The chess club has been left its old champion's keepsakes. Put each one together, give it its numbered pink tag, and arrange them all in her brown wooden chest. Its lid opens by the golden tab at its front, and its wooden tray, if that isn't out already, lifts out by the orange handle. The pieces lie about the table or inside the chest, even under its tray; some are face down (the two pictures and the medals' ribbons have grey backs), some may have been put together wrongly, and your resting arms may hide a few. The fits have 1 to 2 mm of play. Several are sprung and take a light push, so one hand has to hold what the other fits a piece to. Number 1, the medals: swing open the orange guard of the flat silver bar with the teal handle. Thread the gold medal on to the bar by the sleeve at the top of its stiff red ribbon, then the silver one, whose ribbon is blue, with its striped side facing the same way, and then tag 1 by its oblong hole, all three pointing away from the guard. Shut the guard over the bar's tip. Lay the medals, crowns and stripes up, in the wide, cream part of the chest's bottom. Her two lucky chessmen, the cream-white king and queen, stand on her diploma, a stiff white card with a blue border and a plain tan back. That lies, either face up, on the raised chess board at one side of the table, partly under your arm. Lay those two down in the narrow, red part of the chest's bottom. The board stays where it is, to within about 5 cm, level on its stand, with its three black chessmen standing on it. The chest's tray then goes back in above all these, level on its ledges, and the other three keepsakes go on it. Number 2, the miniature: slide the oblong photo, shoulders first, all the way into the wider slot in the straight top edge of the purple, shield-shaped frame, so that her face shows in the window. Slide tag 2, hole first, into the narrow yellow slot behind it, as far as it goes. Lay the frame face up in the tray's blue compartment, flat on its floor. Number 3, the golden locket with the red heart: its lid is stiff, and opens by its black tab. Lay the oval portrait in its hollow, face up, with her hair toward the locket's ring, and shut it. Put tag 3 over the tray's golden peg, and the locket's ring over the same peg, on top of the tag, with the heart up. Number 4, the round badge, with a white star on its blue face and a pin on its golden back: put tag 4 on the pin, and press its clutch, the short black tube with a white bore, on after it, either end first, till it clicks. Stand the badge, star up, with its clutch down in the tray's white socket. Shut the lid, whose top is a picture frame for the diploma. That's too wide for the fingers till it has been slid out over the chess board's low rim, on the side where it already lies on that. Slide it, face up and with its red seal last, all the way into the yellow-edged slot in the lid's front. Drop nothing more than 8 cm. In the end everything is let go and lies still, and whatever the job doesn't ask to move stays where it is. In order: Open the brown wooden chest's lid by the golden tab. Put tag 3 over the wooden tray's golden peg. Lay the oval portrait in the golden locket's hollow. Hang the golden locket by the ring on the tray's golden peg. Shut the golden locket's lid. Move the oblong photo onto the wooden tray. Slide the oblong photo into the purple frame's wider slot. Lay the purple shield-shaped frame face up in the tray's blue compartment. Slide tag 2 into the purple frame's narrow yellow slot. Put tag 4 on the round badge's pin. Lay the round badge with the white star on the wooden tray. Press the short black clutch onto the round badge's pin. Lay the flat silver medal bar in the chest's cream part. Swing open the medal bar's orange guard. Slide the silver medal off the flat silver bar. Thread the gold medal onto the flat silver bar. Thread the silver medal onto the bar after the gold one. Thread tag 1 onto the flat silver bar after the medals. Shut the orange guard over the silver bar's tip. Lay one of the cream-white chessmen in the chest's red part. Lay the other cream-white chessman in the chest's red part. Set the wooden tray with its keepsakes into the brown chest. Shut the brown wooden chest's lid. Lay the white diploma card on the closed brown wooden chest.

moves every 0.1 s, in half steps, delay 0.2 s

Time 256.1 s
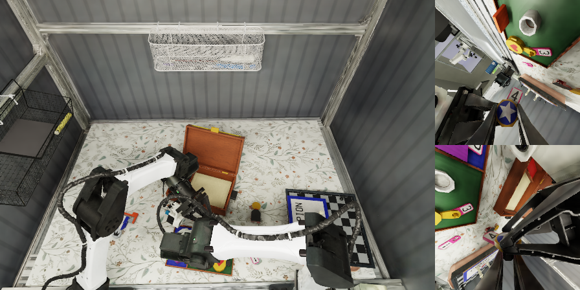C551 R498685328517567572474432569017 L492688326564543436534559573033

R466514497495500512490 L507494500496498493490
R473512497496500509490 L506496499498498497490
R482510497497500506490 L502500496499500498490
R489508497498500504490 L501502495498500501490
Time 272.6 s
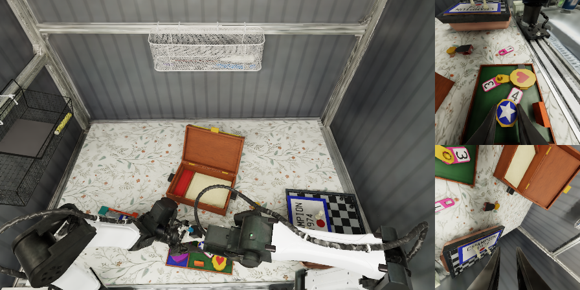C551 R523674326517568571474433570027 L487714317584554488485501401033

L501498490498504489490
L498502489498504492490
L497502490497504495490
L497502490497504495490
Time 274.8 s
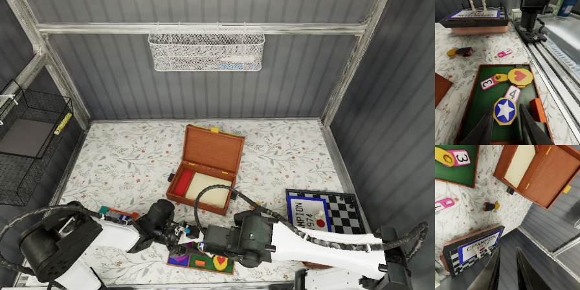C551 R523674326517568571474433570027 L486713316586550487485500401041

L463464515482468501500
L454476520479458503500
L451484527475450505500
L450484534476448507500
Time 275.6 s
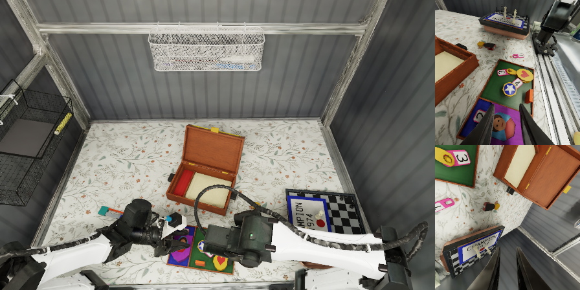C551 R523674326517568571474433570027 L473703321586550510520485403041

L441494535475442508500
L440496533475442508500
L440496533474442506500
L439498534472442507500
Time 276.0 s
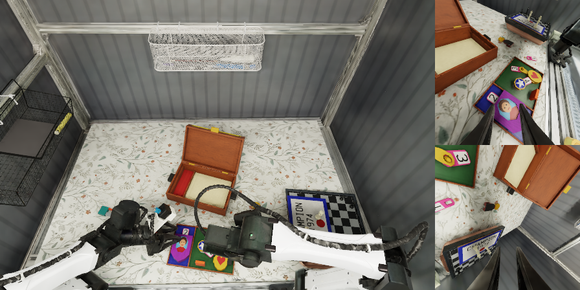C551 R523674326517568571474433570027 L465701324580554525544475414041

L436498533475442508500
L437494535476444507500
L439484538479444508500
L440478540481444507500
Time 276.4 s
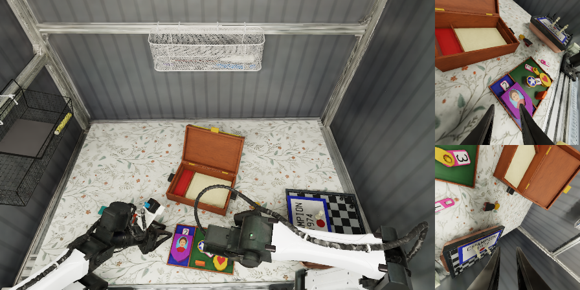C551 R523674326517568571474433570027 L456703327570562536566465433041

L441472542482444506500
L438476541482442506500
L437478539482442506500
L437478539485442506500
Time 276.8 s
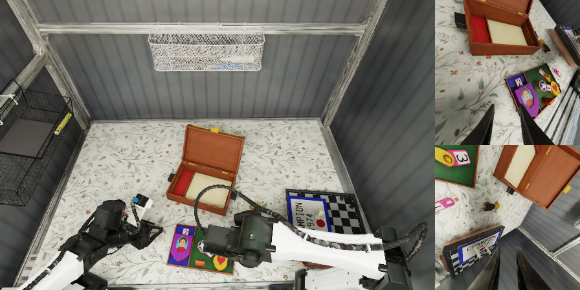C551 R523674326517568571474433570027 L447703331557569544581461456041

L437478539485442506500
L436478540485442506500
L436480540483442507500
L435482539483442507500
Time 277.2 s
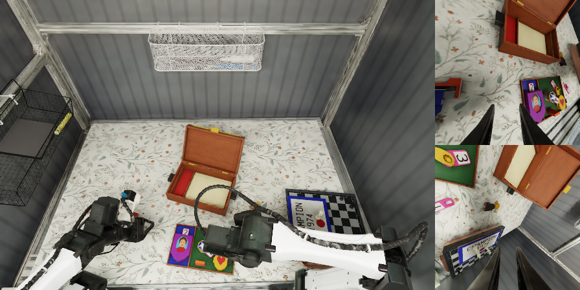C551 R523674326517568571474433570027 L439703334543576549590460484041

L434482537485444509500
L434484537486444508500
L434484537486444508500
L433486535486444508500
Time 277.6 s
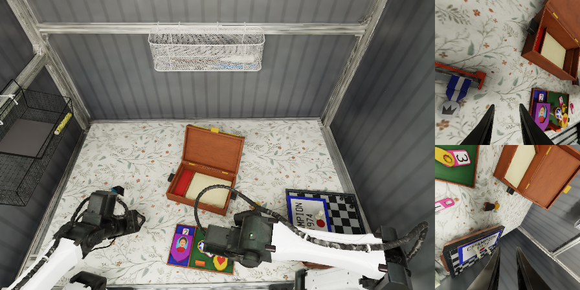C551 R523674326517568571474433570027 L430704337528583548592462512041

L433486535486442511500
L433486535486442511500
L432486534486442511500
L429488533486442511500
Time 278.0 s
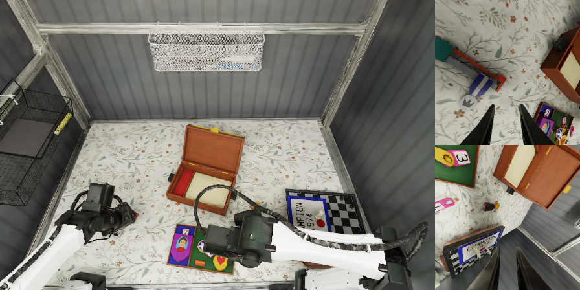C551 R523674326517568571474433570027 L422706341513590542586469540041

L428488531486444511500
L430492530484444512500
L430494527484444512500
L429494526482444513500
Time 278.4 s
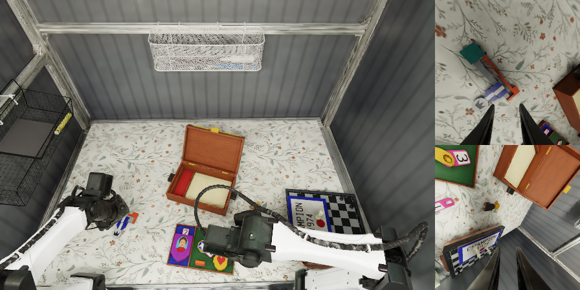C551 R523674326517568571474433570027 L413707345501594533573477564041

L428494524483444515500
L431494520483448515500
L437494516485452514500
L443494510487458513500
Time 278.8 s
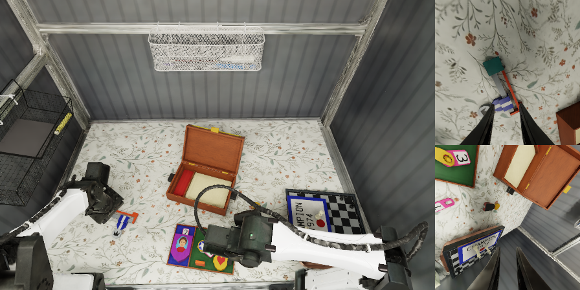C551 R523674326517568571474433570027 L405709349492597522555487582041

L459490506491470512500
L463490504491476512500
L465490504493478511500
L464490505490478511500
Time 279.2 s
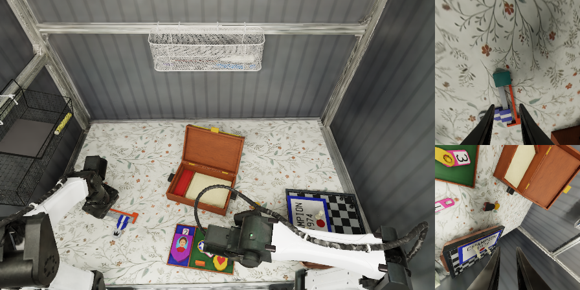C551 R523674326517568571474433570027 L400710350487598515543492590041

L464492505490478511500
L464490505491478512500
L464490503491478512500
L468490501493484511500
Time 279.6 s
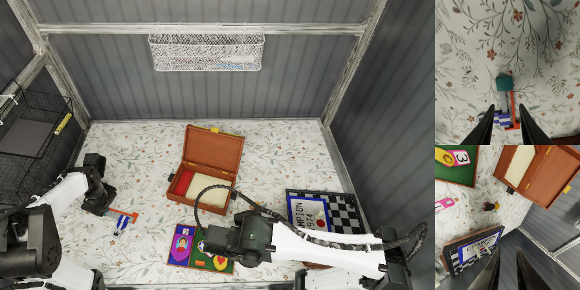C551 R523674326517568571474433570027 L397711352486598510535496594041

L473488497494488510500
L477488497496492509500
L480486498496494509500
L480486498496494509500
